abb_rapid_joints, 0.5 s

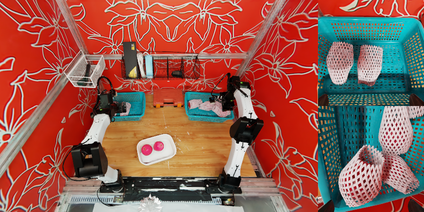R joints -9 126 133 -81 0 -98, 474 -386 179, 28 -5 -96, 96 -3 28, 86. L joints 7 87 70 -25 4 3, 438 348 203, 76 3 -65, 5 -100 2, 97. Camera -126 57 875, 64 1 -77, 1 -100 -1
T_ROB_R: MoveAbsJ [-9.1,125.9,133.2,-80.6,0.1,-98.0], vmax, fine, tool0;
T_ROB_R: g_MoveTo 85.7;
T_ROB_L: MoveAbsJ [7.2,86.6,70.3,-24.7,3.6,2.8], vmax, fine, tool0;
T_ROB_L: g_MoveTo 96.6;

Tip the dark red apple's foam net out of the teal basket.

T_ROB_R: MoveAbsJ [-9.2,128.0,125.6,-73.6,1.8,-78.8], vmax, fine, tool0;
T_ROB_R: g_MoveTo 85.3;
T_ROB_L: g_MoveTo 97.4;
